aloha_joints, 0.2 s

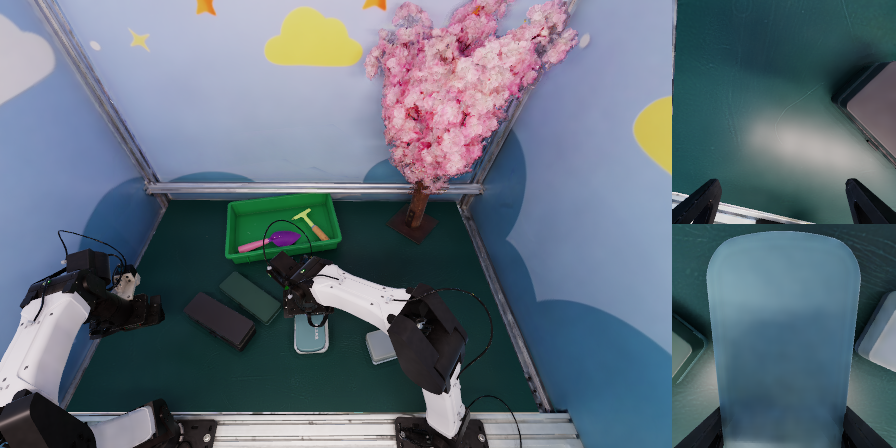R joints 54 112 87 -54 10 44, 279 2 71, 24 5 -97, 10 -99 -2, 75. L joints 25 73 58 -64 1 9, 217 399 124, 19 6 -98, 27 -96 -1, 91. Camera -58 -57 808, 65 -2 -76, -1 -100 1
[0.431, 1.268, 1.018, -1.121, 0.017, 0.150, 0.99, 0.936, 1.957, 1.527, -0.940, 0.167, 0.774, 0.82]

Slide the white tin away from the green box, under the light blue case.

[0.437, 1.263, 1.046, -1.105, 0.036, 0.171, 1.00, 0.944, 1.985, 1.509, -0.923, 0.190, 0.786, 0.62]
